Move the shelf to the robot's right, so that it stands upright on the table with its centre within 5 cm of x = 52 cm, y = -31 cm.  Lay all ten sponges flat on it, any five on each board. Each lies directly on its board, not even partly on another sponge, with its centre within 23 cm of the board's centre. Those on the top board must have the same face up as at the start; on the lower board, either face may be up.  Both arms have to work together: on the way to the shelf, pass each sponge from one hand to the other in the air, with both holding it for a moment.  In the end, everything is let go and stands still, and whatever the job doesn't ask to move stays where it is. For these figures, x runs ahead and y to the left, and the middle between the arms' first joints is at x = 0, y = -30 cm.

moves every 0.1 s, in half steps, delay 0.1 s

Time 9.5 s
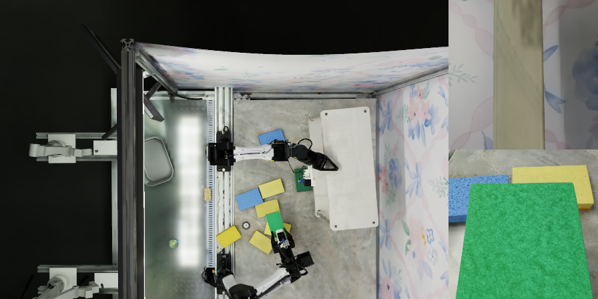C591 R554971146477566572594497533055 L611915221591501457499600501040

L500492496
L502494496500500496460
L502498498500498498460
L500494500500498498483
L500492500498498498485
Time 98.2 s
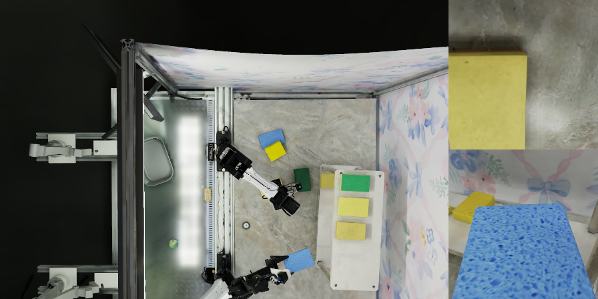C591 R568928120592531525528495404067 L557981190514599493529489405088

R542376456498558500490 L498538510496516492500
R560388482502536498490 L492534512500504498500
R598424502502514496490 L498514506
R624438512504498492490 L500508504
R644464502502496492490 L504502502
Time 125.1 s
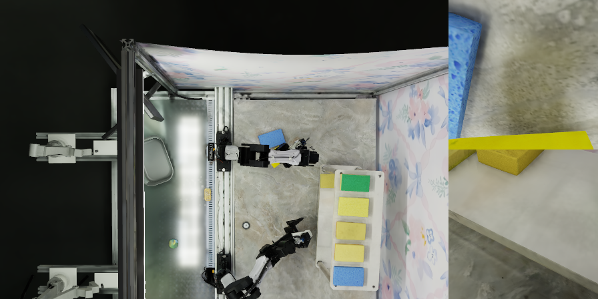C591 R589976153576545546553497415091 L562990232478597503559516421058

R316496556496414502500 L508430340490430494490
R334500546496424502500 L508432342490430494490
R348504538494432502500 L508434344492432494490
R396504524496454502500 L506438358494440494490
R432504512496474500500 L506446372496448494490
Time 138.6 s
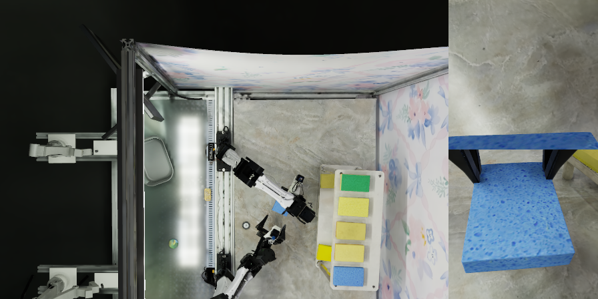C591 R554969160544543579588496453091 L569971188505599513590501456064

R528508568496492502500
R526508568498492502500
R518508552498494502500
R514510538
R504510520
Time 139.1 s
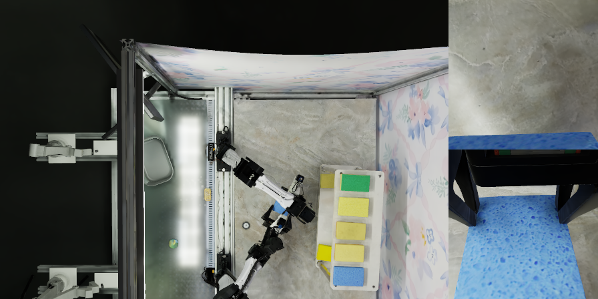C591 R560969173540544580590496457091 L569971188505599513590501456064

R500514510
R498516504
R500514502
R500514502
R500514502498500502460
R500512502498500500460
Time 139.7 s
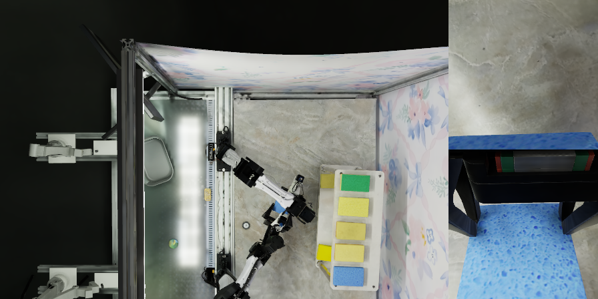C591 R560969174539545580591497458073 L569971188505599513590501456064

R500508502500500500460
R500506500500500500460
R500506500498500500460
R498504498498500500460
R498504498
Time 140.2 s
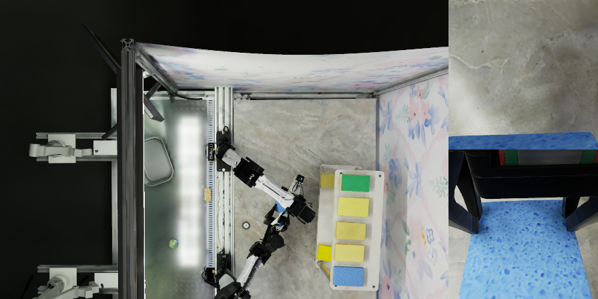C591 R560970174539544581591497458064 L570971189506599514590500457064

R498504498
R498504498 L498500498498500500530
R498504498 L498500498498500500530
R500504498 L498500498498500500525
R500504498
R500504498
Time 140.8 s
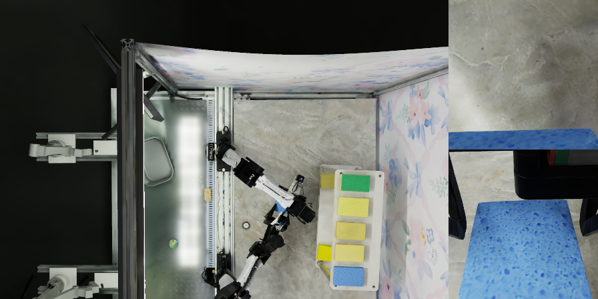C591 R560970174539545580591496458064 L569971188506599513590500457092

hold
R500502484498504500490 L504494514502506500500
R502502472498508500490 L508490526504512500500
R520500448500526500490 L530478546506518490500
R538490430502544498490 L548466564508522482500
R574478424506568496490 L554456568510534466500
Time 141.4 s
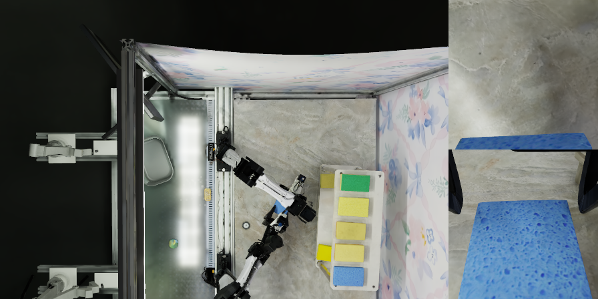C591 R560973171542548577589496454064 L571971190507599512587500452092

R600474426508584494490 L548450560514546454500
R612480436506592494490 L528454540516558448500
R618484444506596494490 L522456526518564444500
R620482456504596494490 L514462516518568444500
R612482460504592494490 L510464508518572444500
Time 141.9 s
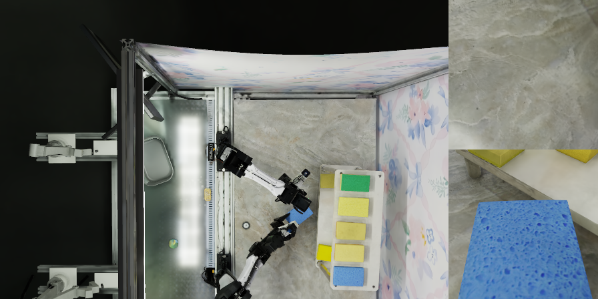C591 R580974161576549543553493416064 L573965200535593511565484425092

R604482462504590494490 L508464502516574446500
R598486462502588496490 L508460500514574444500
R598486474506580494490 L506460494512576444500
R600486486510570492490 L502460488510580444500
R596490498516548488490 L498458484508582444500
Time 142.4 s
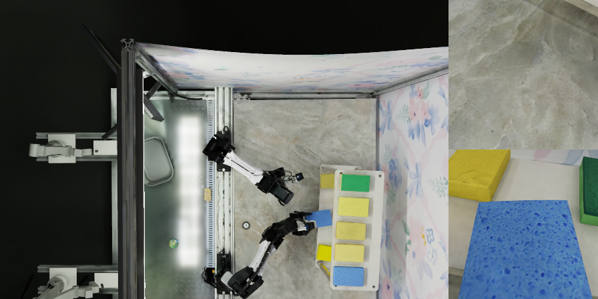C591 R601972161589546508512493401064 L568964203557582497524480405092

R594494506520532486490 L494458480506584442500
R570506498514518490490 L492456482506584440500
R554508490510512492490 L490454480506586438500
R532496490508508494490 L488452482506586436500
R522486494508504494490 L484452482504586436500
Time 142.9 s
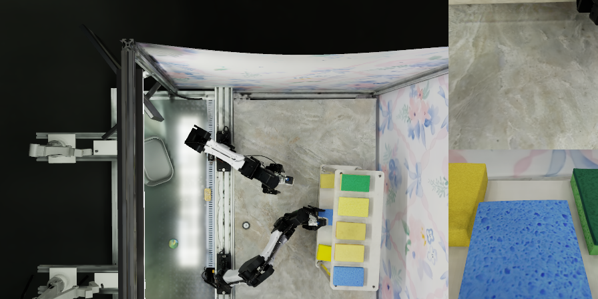C591 R614976164590543497498497400064 L562963204568566469472484405092

R516478500508504492490 L486456492504572442500
R514478498508504492490 L490460498504562446500
R514478498508504494490 L504470512506534460500
R514480498508504494490 L516478524506510470500
R512484498506504494490 L518478514504504478500
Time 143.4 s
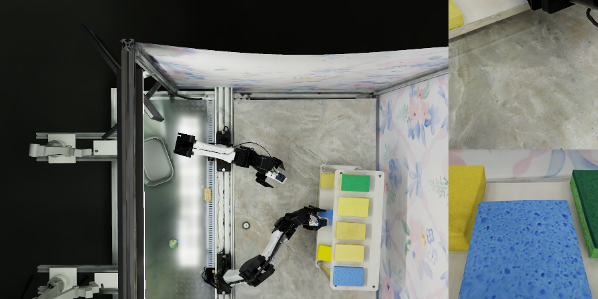C591 R615975164590543497498498400064 L559962209568554450443496418092

R508490496506502496490 L516476506500502480500
R504496496 L516474498500504482500
L514474498498504482500
L516474498498502484500
L516472498498502484500
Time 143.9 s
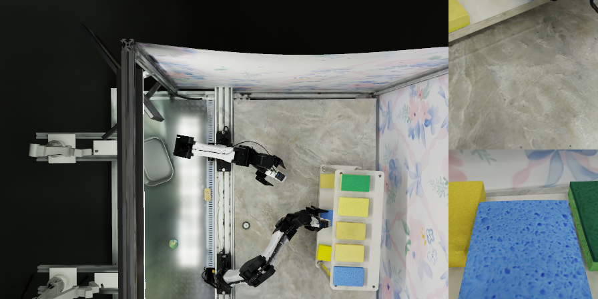C591 R617973163591540497496501400064 L559962210569553451443499418092

L514476498498502484500
L512480498498502488500
L508486498498500492500
L504492498
hold
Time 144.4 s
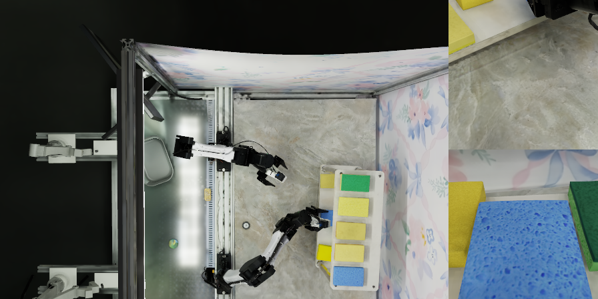C591 R617973163591540497496501400064 L561959210572548450442502419092

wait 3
R498508500
R498512500498500502490
R498524500496500504490
R496534500494500506490
R498544500492500506490
R498550500492500508490
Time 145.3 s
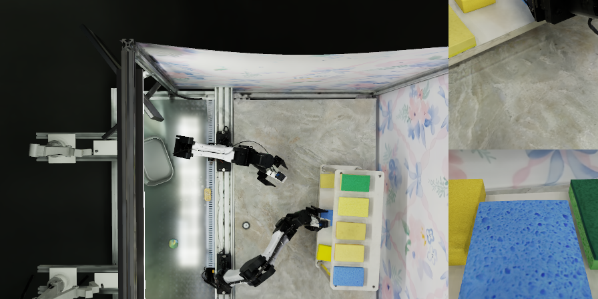C591 R617975163591541497497501400064 L561958210572547450442502419092

R498544500492500506490
R498534500494500506490
R498522500496500504528
R498514502496500502528
R498514502496500502523
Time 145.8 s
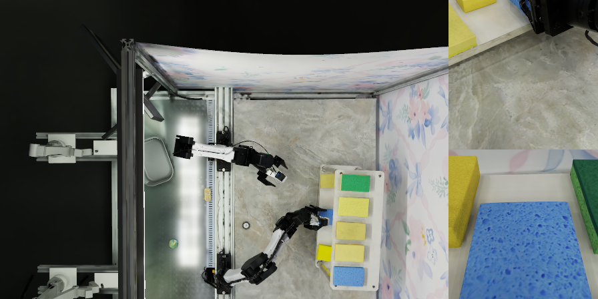C591 R617980163590543496497498400078 L561958210572547450442502418092

R498514502
R498514502
R498512502
R498510500
R500504500
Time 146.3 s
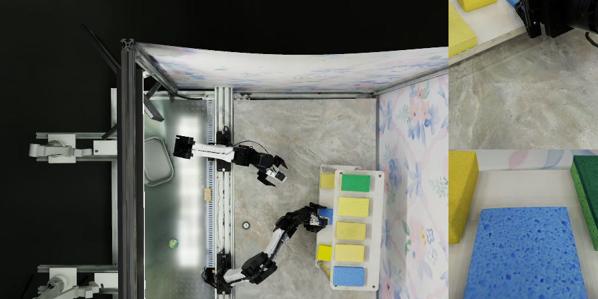C591 R617982163590544496497497400090 L561959210572548450443502418092

R492498496498504500500
R484494492
R464484494498502502500
R442472502500496502500
R418450502502480502500
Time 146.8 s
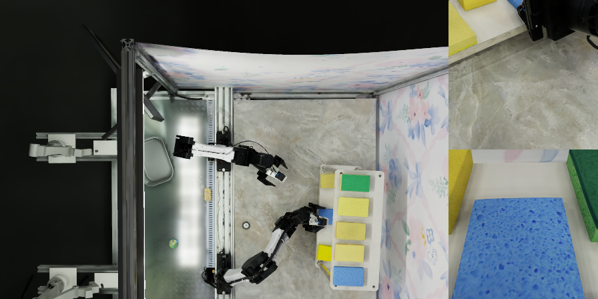C591 R615983162589545494496496400090 L561959210572548450443502418092

R404428500504464502500
R392428472502452504500
R390432454502444506500
R380452432498438512500
R376468420494436518500
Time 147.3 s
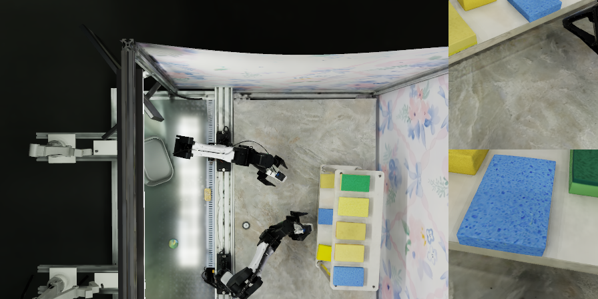C591 R590976153584552516522494403090 L561959210572548450443502418092

R368480414494434522500
R356492416492432526500
R348492420496430526500
R344492424500430526500
R366482426502440518500
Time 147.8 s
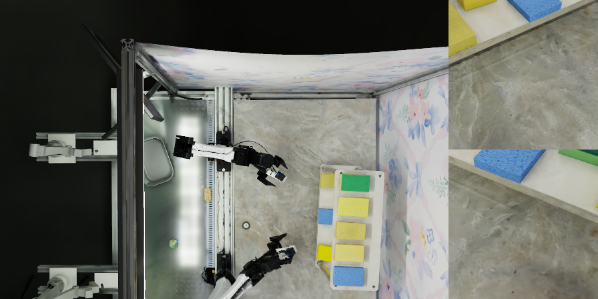C591 R569968132573557538548497413090 L561959210572548450443502418092

R386478432504450512500
R432482440500476504500
R472476446498496496500
R488480476500498494500
R492482494500494496500
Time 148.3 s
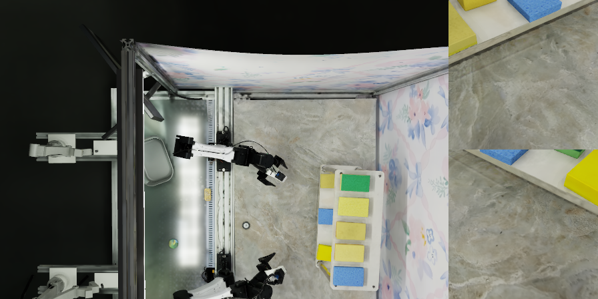C591 R558960113571555544555496417090 L561959210572548450443502418092

R490486506502492498500
R490486510502492498500
R492484508504494496500
R494484508504494496500
R494486508502494498500
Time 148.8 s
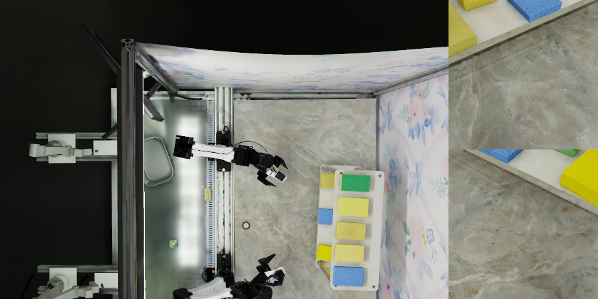C591 R558960113570555545556496417090 L561959210572548450443502418092

R496490504
R498494502
hold
hold
hold
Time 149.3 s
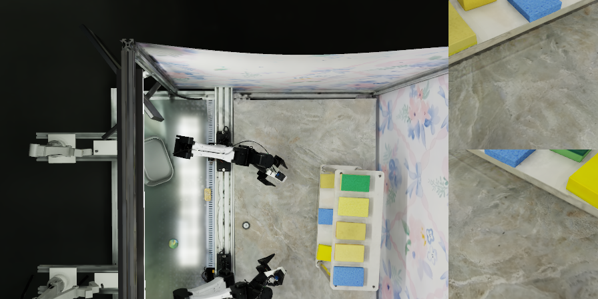C591 R557958114569555547558497419090 L561959210572548450443502418092

hold
hold
hold
hold
hold
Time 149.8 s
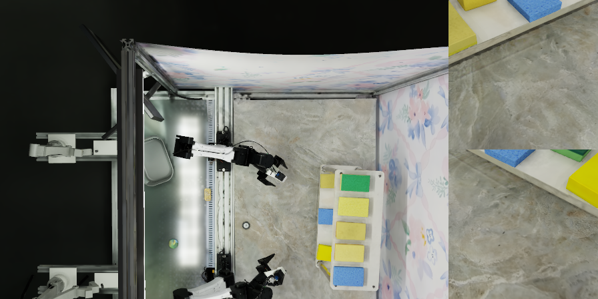C591 R557958114569555547558497419090 L561959210572548450443502418092

hold
hold
hold
hold
hold
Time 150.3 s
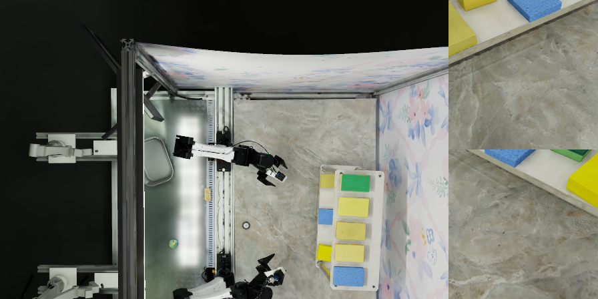C591 R557958114569555547558497419090 L561959210572548450443502418092

hold
hold
hold
hold
hold
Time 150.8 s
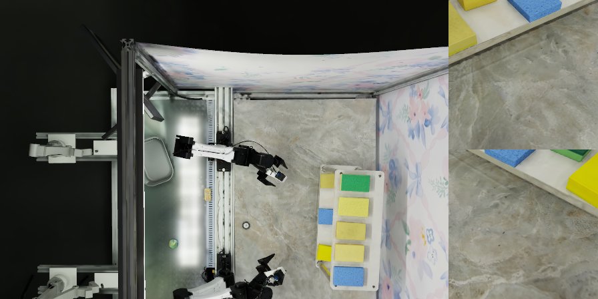C591 R557958114569555547558497419090 L561959210572548450443502418092

done
